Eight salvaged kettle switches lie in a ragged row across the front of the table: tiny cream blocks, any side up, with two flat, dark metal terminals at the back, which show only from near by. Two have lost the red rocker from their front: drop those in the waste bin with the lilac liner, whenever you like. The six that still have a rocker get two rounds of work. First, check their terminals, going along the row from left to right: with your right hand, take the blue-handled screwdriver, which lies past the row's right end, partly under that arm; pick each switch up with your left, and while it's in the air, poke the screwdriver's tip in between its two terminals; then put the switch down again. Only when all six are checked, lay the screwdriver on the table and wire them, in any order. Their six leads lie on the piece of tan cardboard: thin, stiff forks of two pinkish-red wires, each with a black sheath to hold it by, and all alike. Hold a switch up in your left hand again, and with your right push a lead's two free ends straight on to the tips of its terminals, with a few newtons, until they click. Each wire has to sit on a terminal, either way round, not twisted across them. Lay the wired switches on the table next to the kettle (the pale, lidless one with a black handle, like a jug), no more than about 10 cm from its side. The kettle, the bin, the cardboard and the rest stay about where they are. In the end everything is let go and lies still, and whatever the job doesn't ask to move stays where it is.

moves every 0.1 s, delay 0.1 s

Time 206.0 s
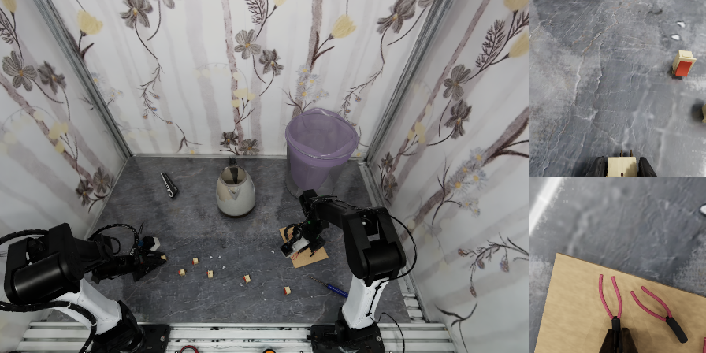C549 R540716349485598490443500582004 L418714341572557539549497413021

R500505497
R500505497
R501505497
R499490497 L500487500
R498474497 L501473500
R487459498508500498497 L509457501492496495490
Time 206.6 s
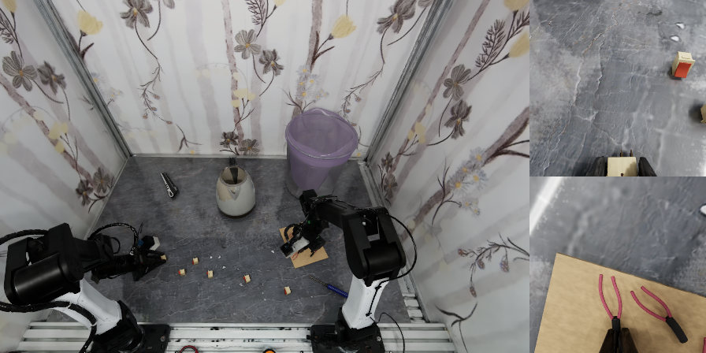C549 R539715348486598488442501581004 L418710342572558539549498413021

R477445502518502498497 L518449501484493488490
R465441505531505500497 L530451499468490479490
R461448505537509503497 L537454498456488471490
R459460508539514509497 L542457498448487469490
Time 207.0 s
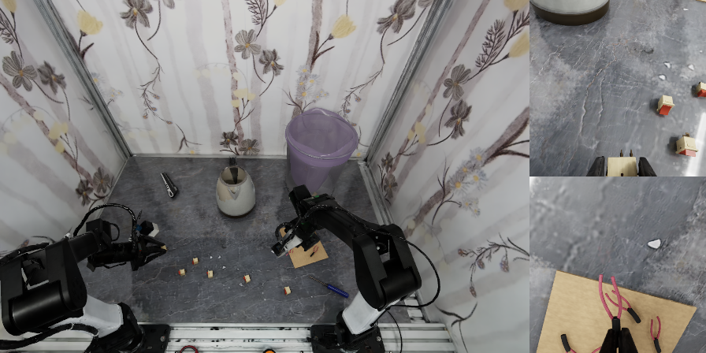C549 R529700346485598511440483578004 L424697344577556531550477417021

R456463518541517516497 L543458497443487469490
R454462526541519524497 L545461496439488473490
R451458530540520530497 L545461497437488476490
R451454532537520535497 L545461498436489481490
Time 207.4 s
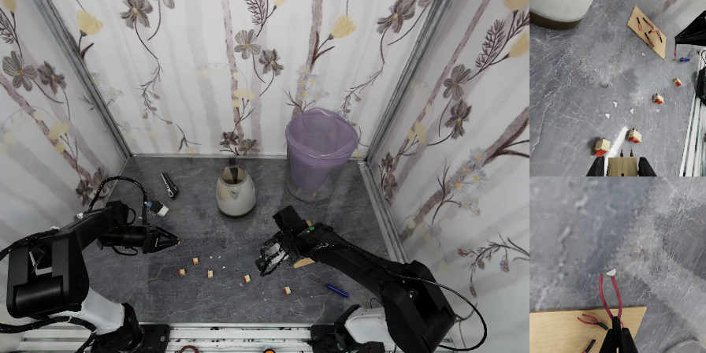C549 R517697343476587542452451573004 L438687345588547509544428446021

R451449532534520539497 L544461499435490484490
R453445530530519542497 L544462500434491488490
R454442528528518544497 L544463501432491492490
R456440526526517545497 L544466501435492496490
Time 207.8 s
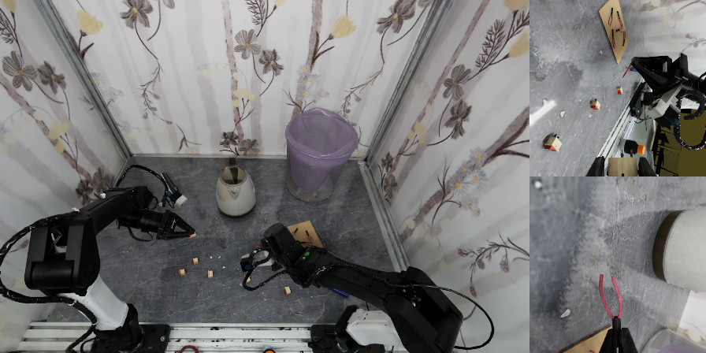C549 R504693345462567563478427564004 L453677346593536488536407499021

R458441523523515546497 L544469501439492499490
R458440519518513538497 L537480501455493499490
R457435516515510531497 L529490502471494499490
R467439515513508524497 L516496504483494499490
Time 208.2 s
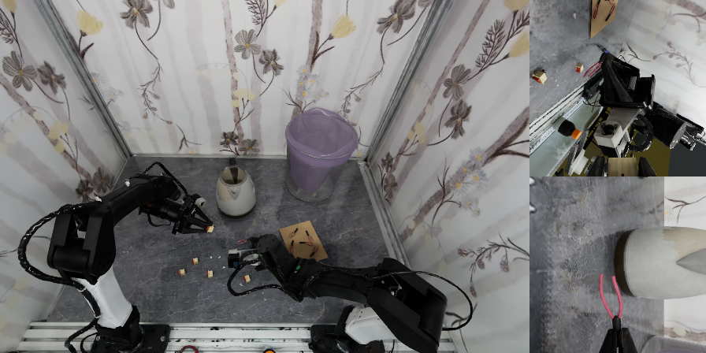C549 R491688346452548574503417556004 L467671345593528476536417542021

R479444516511507520497 L508497506491495499490
R491456515509507516497 L502498504495496499490
R494463513508505513497 L500498501497497498490
R493463512508504512497 L500497500498498498490
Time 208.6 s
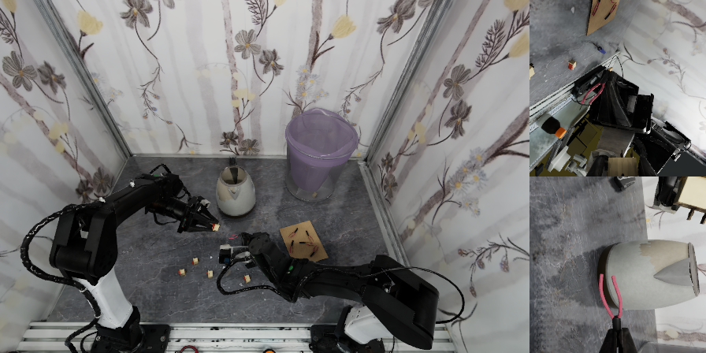C549 R489685347452544576508416554004 L468672347593528477536419547021

R492463511508504512497 L500497499498498498490
R492466510508503512497 L500497498
R494472507506502510497 L499497498
R497482504504501507497 L499496499
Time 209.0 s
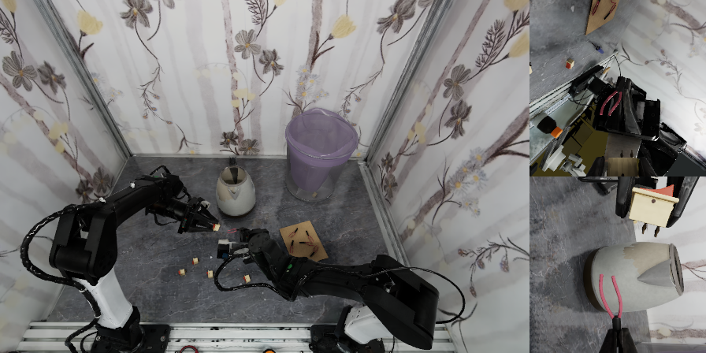C549 R487679350452537579516415549004 L468672346594526478534420550021

R498488502502500504497 L500496499
R499492501 L500498499
R500495500
R500498500
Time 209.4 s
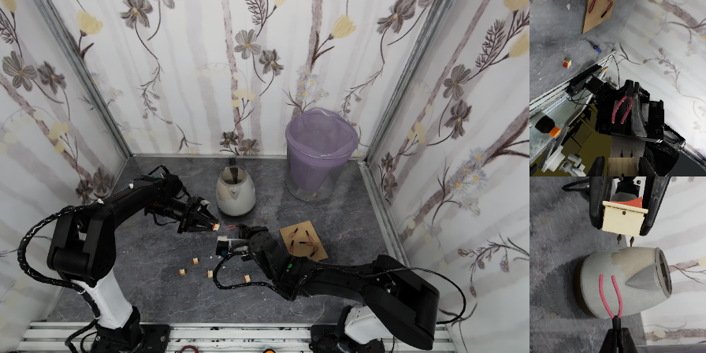C549 R486676350451534580519414548004 L468671346594526478533419549021

hold
hold
R499502499
R499502499
R499502499
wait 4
R497498499501500500497
R494494499501499501497
R495494500
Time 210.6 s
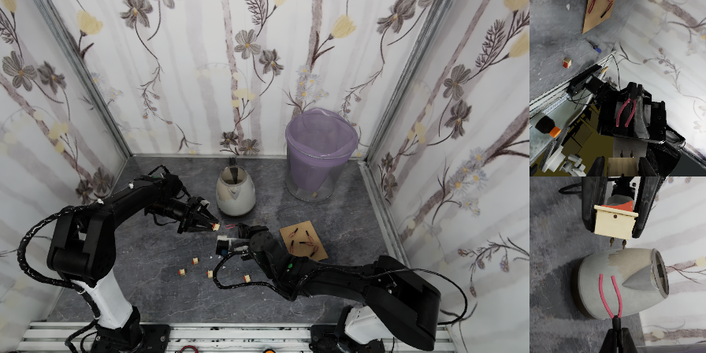C549 R486675351450533581520414547004 L468671346594526478533419549021

R496497499
R498501498
R499503498
R499503498
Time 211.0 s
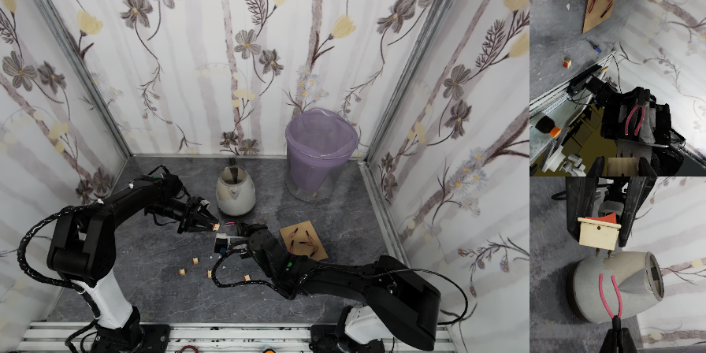C549 R485673351450532581521414547004 L468671346594526478533419549021

R499503498
R499503498
R499503499
R500503500
R500503500
R500503500
R500503500
R500502500
R500502500
R500502500
R500502500
hold
